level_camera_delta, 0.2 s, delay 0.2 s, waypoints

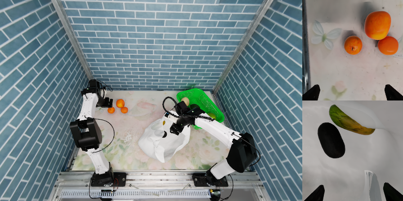R 175 761 403, -26 95 20, 54 -3 84, 83. L -318 725 549, 0 93 36, 100 0 0, 93. Camera 889, 2 77 64, 100 -2 0

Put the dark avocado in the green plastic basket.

R454514489496458502501 L501501500500499500501
